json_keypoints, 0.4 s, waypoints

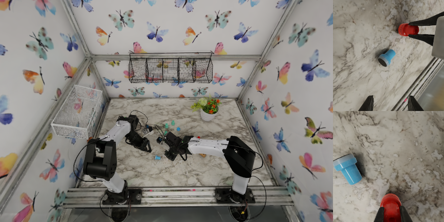R 229 52 43, 22 33 -92, 84 -55 0, 17. L 225 178 104, -22 -53 -82, -46 -69 56, 42. Camera -128 75 887, 64 -1 -77, -1 -100 1
{"right": {"points": [202.6, 12.7, 153.3, 213.3, 62.4, 43.0, 244.0, 42.5, 43.1]}, "left": {"points": [250.8, 242.0, 202.0, 210.6, 157.2, 121.0, 239.0, 199.6, 86.1]}}

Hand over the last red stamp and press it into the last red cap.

{"right": {"points": [214.5, -32.9, 213.0, 233.6, 14.0, 103.7, 250.3, 3.0, 103.7]}, "left": {"points": [250.0, 236.9, 202.4, 207.3, 157.2, 117.5, 243.5, 196.6, 85.3]}}
